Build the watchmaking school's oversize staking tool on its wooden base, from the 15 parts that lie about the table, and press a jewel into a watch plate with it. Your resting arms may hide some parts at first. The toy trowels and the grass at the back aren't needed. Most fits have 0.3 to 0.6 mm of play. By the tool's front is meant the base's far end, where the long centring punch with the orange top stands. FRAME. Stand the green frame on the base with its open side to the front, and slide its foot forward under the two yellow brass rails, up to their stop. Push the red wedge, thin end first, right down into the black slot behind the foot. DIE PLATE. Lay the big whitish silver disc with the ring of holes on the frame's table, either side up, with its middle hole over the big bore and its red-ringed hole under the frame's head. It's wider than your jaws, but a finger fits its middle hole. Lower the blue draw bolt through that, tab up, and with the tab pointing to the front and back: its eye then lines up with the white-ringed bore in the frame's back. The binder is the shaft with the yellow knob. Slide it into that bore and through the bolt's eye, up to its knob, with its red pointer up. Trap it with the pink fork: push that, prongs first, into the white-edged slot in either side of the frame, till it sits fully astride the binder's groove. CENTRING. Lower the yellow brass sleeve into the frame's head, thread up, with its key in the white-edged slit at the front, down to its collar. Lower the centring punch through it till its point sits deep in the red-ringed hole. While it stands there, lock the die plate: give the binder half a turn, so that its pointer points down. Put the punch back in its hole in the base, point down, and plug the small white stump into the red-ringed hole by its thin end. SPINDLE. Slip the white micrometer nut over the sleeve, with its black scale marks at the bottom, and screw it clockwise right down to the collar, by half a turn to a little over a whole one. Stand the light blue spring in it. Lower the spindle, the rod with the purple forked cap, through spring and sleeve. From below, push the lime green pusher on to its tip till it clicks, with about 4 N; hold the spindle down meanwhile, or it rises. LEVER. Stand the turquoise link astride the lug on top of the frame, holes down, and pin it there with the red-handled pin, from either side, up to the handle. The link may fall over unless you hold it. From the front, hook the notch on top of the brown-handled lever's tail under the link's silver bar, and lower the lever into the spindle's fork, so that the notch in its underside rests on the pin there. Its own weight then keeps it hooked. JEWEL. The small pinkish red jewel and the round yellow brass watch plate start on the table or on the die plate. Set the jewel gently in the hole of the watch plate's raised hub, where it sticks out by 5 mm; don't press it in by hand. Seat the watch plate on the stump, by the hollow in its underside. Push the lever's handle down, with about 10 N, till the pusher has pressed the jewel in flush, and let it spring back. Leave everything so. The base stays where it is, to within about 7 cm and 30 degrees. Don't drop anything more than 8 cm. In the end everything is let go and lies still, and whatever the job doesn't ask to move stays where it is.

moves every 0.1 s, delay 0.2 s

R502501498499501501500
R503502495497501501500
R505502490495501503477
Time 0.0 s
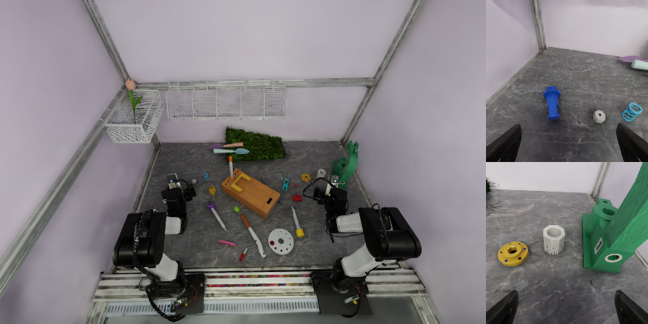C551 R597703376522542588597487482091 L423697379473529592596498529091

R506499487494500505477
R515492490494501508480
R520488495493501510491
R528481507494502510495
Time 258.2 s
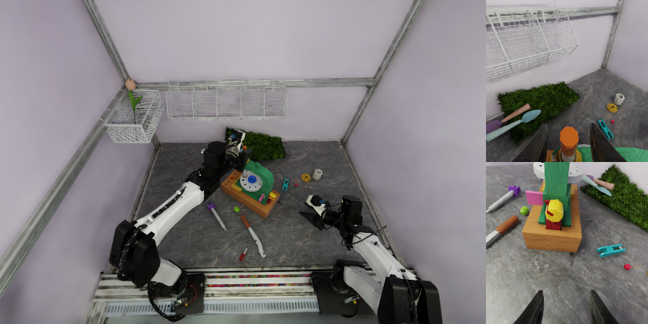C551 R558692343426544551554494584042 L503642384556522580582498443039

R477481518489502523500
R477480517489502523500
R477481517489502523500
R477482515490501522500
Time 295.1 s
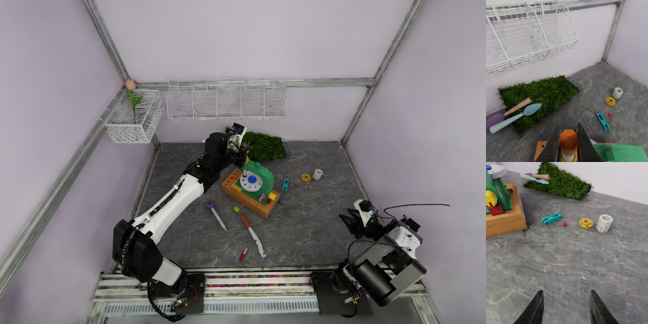C551 R599688336449542575583499556042 L503633384555530578582498443014

L500457499503500498500
L500459500502500498500
L500460500503500498500
L499459499503499498500
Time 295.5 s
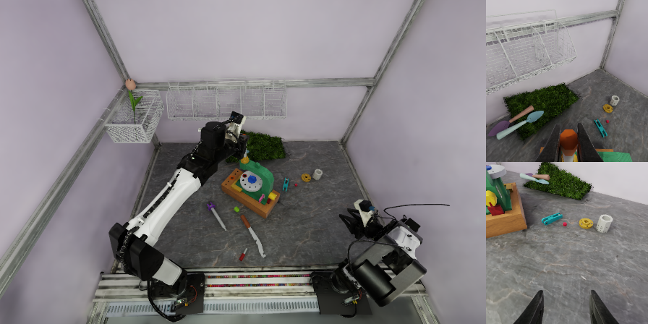C551 R599688336449542575583499556042 L502625384555530578582498443014

L499458498503500498500
L499458498503500498500
L500459497503500498500
L500460497503500498500
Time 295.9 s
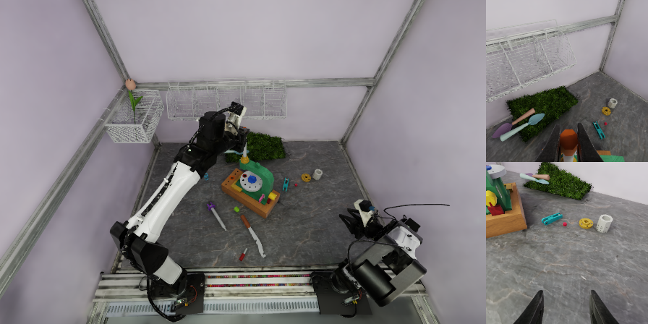C551 R599688336449542575583499556042 L502616384555530578582498443014

L500461497503500498500
L500461497503500498500
L500462497503500498500
L500465497504500498500
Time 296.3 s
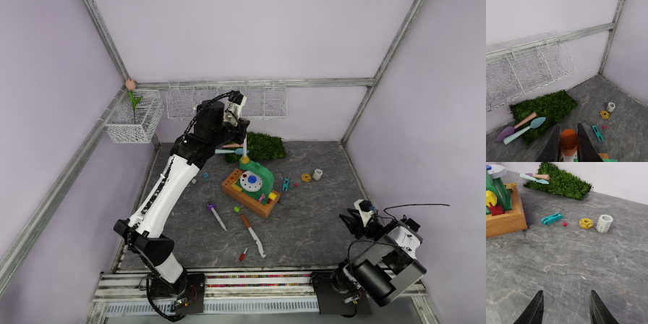C551 R599688336449542575583499556042 L503606385555528578582498443014

L500472497503500498500
L500478497503500498500
L500485497
L499490496
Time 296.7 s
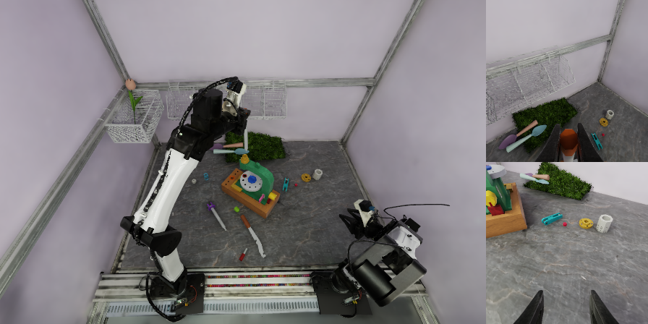C551 R599688336449542575583499556042 L503598385556525579582498443014

L499491496
L500490496
L500490497
L500489497502500498500
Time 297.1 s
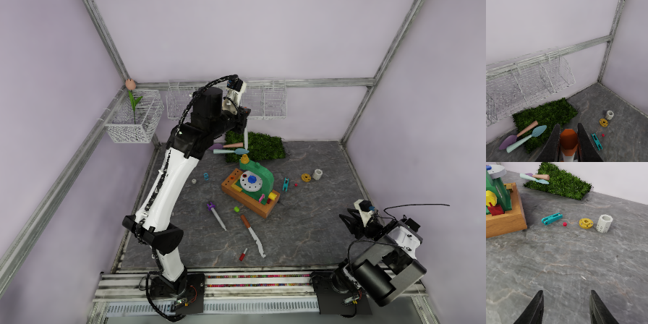C551 R599688336449542575583499556042 L503599385556525579582498443014

L499490497
L499492498
L500497499
L500497499
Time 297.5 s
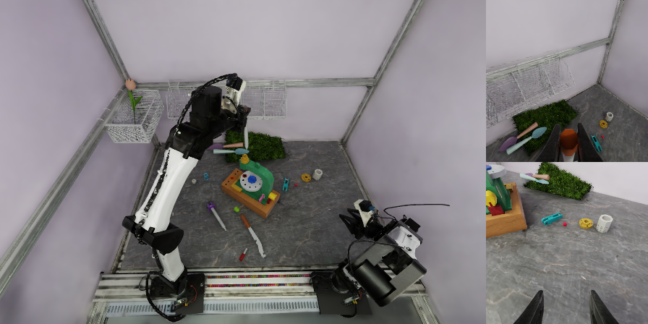C551 R599688336449542575583499556042 L503597385556524579582498443014

hold
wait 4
R499500500 L491494500500502501500
R499500500499500500500 L483489500500504501500
L473488505502504500500
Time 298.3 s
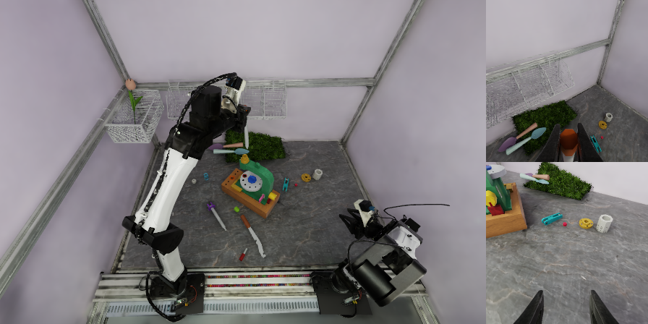C551 R599688336449542575583499556042 L503596384556523579582498443014

L464495512504503501500
L474504511502504502500
L480509505503504502500
L483506498506504500500
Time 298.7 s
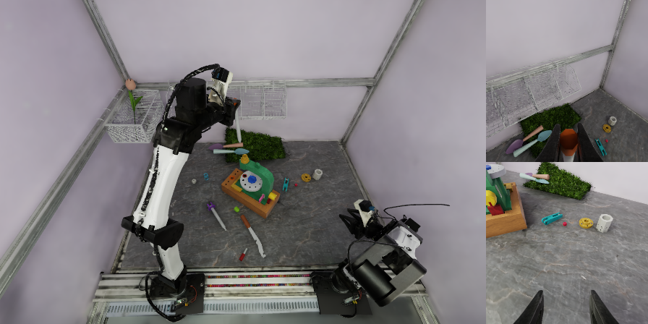C551 R599688336450543575583499556042 L491594390555522580583497444014

L485515497507503500500
L486514498509502500500
L492514500511502500500
L497516501511502499500
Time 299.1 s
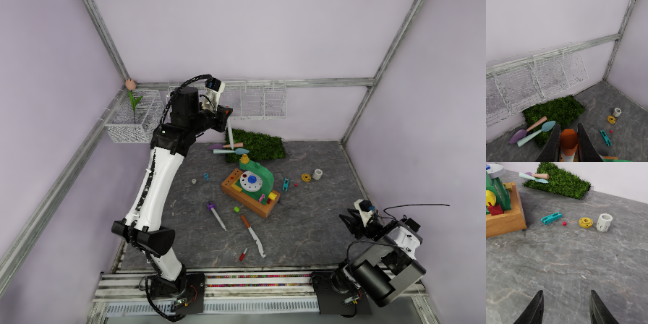C551 R600688336450543575583499556042 L487606390555526579583496444014

L499520502511502499500
L498523502510502499500
L497514501510502499500
L497513500511502499500
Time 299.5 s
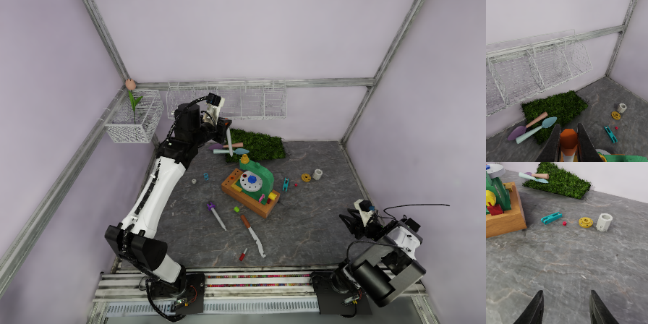C551 R600688336450543575583499556042 L487620392556526579582496443014

L497514500511502499500
L497517498510502499500
L497521500509502500500
L497522500508502500500
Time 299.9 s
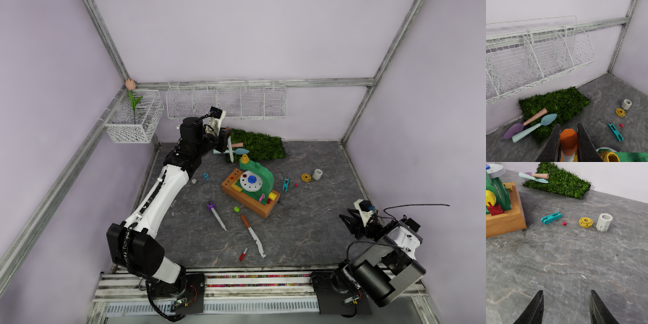C551 R600688336450543575583499556042 L487630393556524579582497443014

L497521499508502500500
L497507498508502500500
L497504498508502500500
L497503498507502500500
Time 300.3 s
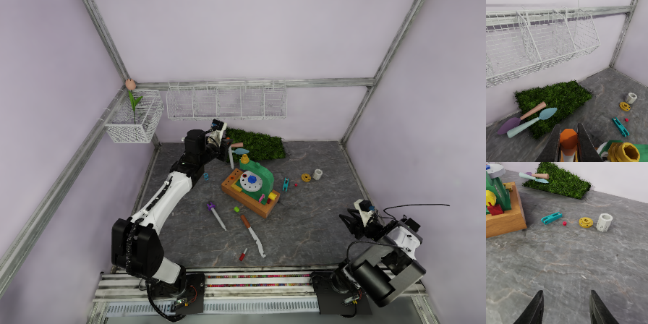C551 R599688336450543575583499556042 L487643394556525579582497443014

L497509498505502500500
L497512497504502501500
L498508498504502501500
L498507498503502501500
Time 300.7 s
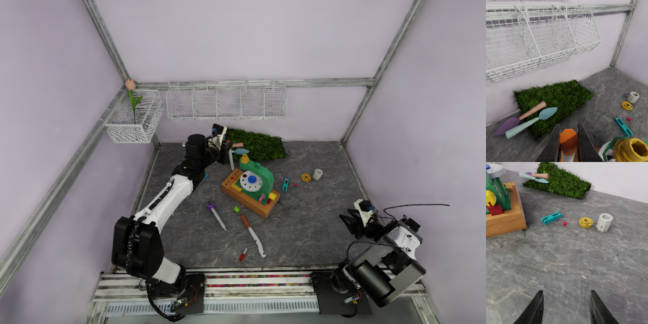C551 R599688336450543575583499556042 L486646394556523579582498443014

L498507498
L497509497501502502500
L497512497
L497512497499501502500
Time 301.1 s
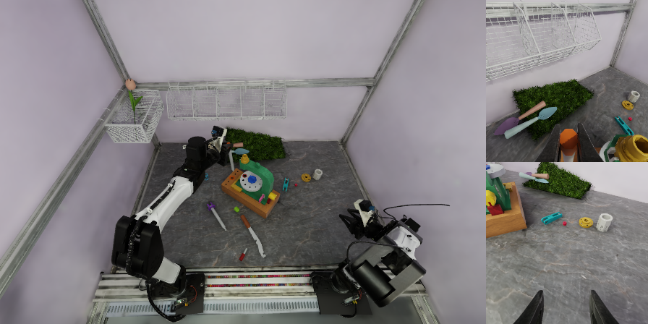C551 R599688336450543575583499556042 L486647394557522579582498442014

L497513497
L497510498
L497509498
L497508498
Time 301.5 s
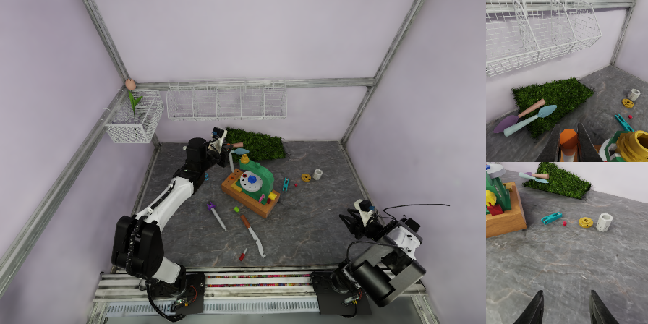C551 R599688336450543575583499556042 L486649393557523579582498442014

L497507498
L497508498
L498505498
hold
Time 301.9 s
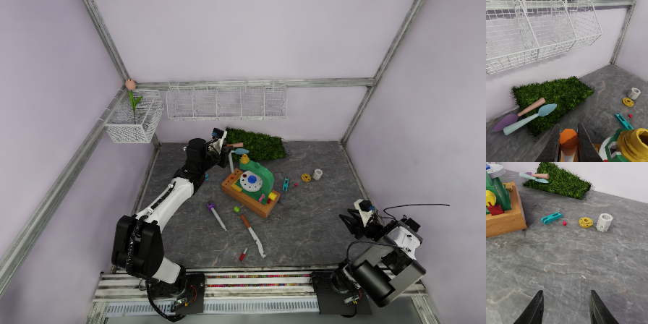C551 R599688336450543575583499556042 L486651393556525579582498442014

L501497499
L500497500
L500498500
hold
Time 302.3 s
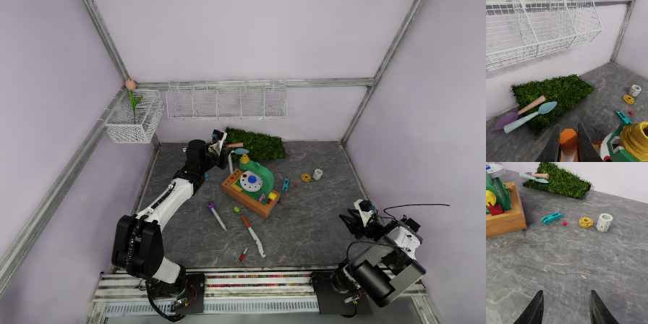C551 R599688336450543575583499556042 L486651393557524578581499442014

hold
hold
L500501500501500500500
L500502500
L500506500
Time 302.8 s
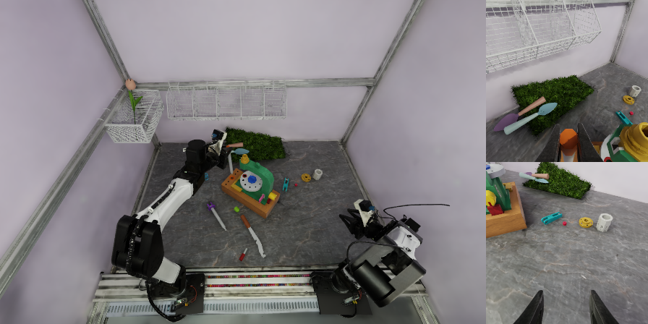C551 R599688336450543575583499556042 L486651393557524579581499441014

L500508501502500500500
L500507501
L500507501
L500506502
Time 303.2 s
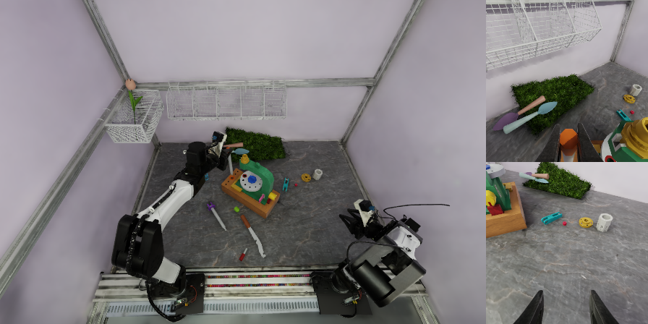C551 R599688336450543575583499556042 L486654392557523579581499441014

L500507502500500500500
L500508502
L500509502498500501500
L500509502
